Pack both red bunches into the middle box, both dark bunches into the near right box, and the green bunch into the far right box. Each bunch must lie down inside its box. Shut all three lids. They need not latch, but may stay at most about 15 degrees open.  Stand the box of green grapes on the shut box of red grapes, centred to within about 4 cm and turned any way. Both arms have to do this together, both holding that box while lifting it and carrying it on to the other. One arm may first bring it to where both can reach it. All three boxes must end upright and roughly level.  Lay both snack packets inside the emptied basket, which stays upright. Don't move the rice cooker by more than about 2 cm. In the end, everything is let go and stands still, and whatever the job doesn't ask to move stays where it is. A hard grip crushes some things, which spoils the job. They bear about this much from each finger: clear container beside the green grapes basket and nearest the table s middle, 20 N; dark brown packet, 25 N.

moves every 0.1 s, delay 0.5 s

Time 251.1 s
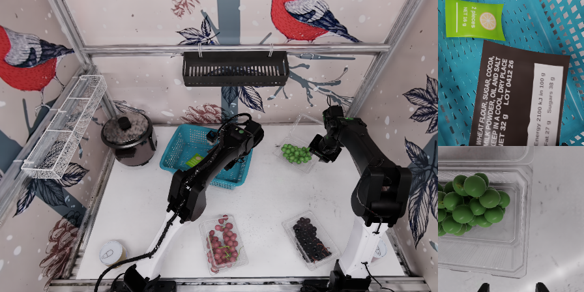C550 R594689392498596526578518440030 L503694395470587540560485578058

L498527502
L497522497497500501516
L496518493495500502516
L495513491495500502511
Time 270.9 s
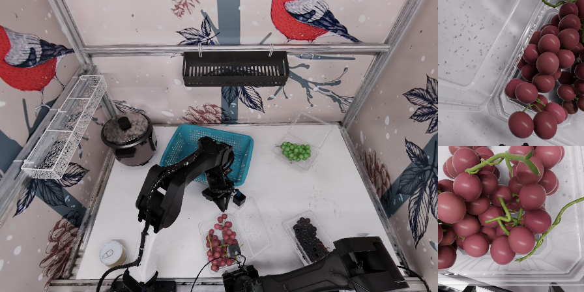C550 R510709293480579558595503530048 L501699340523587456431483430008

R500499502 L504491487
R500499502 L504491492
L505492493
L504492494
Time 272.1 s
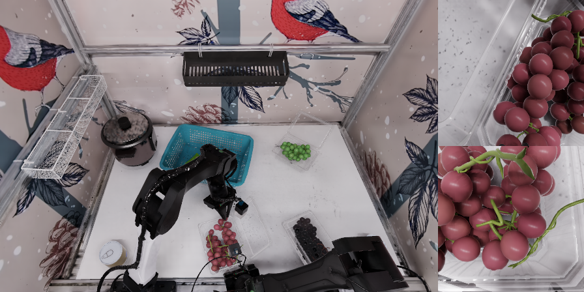C550 R512711294481580557595501531048 L503700334522587456430482430008

hold
hold
hold
hold
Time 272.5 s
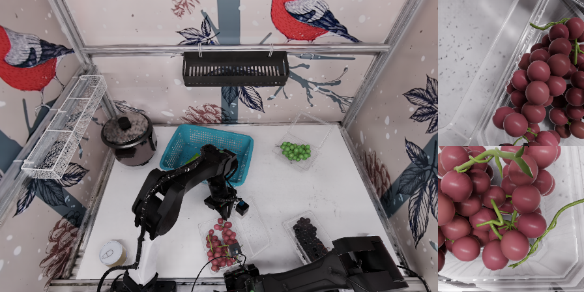C550 R512711294481580558595501531048 L503699333523586455430483430008

L493496504499503501500
L485491507497505502500
L485493520499504501500
L486502532501502501500
L490518528501500501500
L494528520501499502500
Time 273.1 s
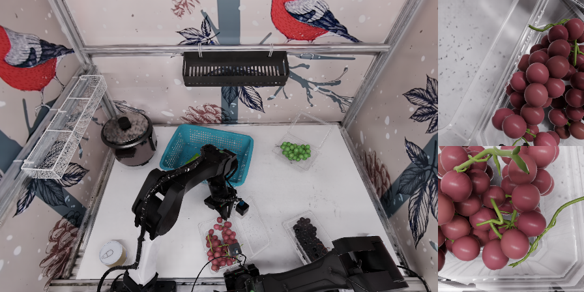C550 R512711295481579558595501531048 L503699333523586455430483430008

L498524506500499502500
L500520498499499503500
L501516493499499503500
L503512491
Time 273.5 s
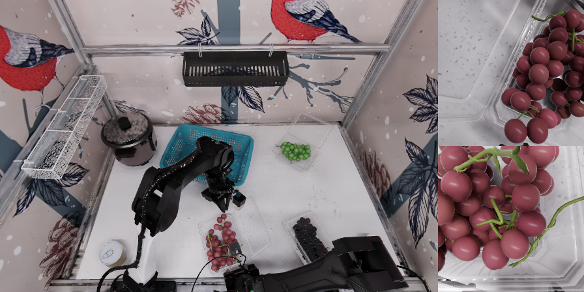C550 R512711295481579558595501531048 L501695340525586457430486430008

L504508490
L505504490
L504500487501501501500
L502499484499502501500
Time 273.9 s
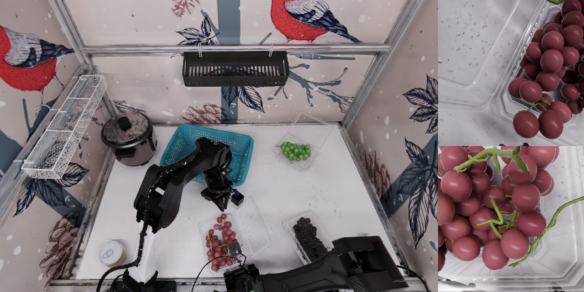C550 R512711295481579558595501531048 L501700341526586457431485429008

L501500488
L500501492
L500500496
L500500496
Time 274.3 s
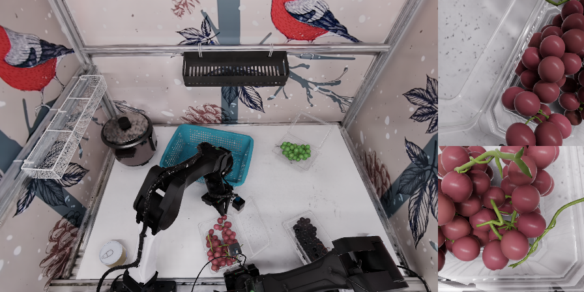C550 R512711295481579558595501531048 L501702338525586456431484429008

L500500497
L500500497
L500499497
L500499497
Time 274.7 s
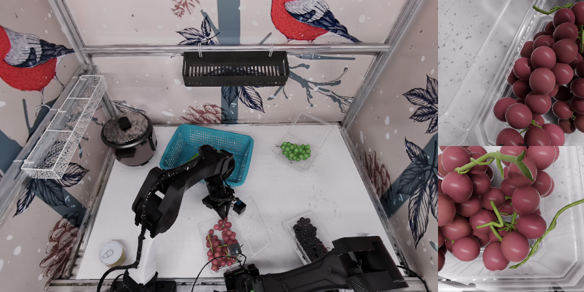C550 R512711295481579558595501531048 L502702335524586455431483430008

L500499498
hold
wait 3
L503502499501499500500
L506505499502498499500
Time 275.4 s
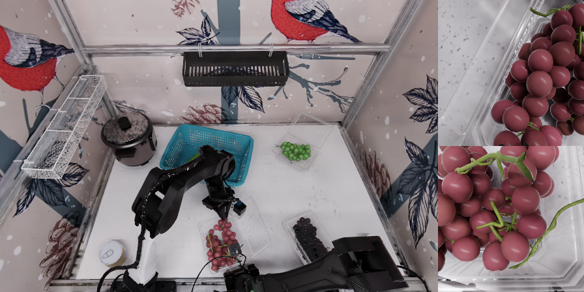C550 R512711295481579558595501531048 L502702334523586455430483430008

L508506497
L509506497
L508506497
L507506498502500498500
L505504497
L503503496502501499500
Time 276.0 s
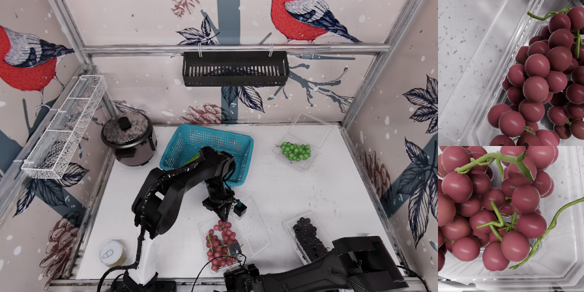C550 R512711295481579558595501531048 L502703333523586455431482430008

L503502497
L503502499
L502502502
L502502503
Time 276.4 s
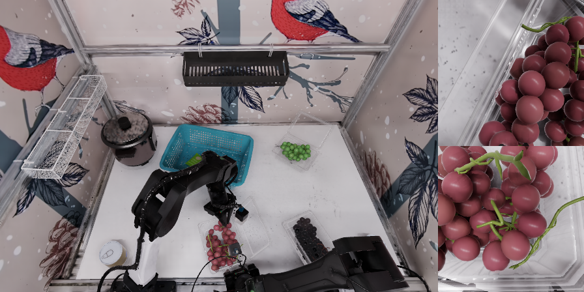C550 R512710295481579558595501531048 L503704330522586454431480430008

L502502503
L502502503
L502502503
L501502502
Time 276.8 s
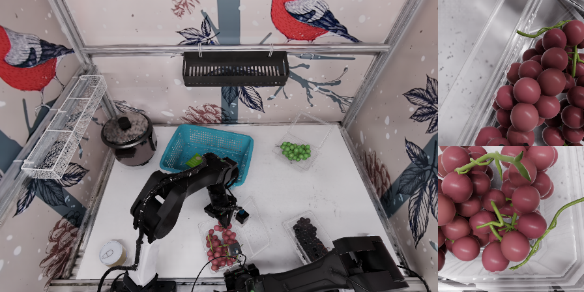C550 R512710295481579558595501531048 L503704328522586454430481431008

L501502502
L501502502
L501501502
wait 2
L504503499498498499500
L507504496497497497500
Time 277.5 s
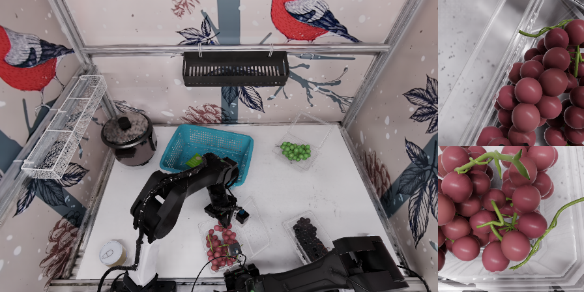C550 R512710295481579558595501531048 L503705329523586455430482431008

L507506493495496497500
L506508490494496498500
L504508488493497499500
L502508487492498500500
L499507489494499502500
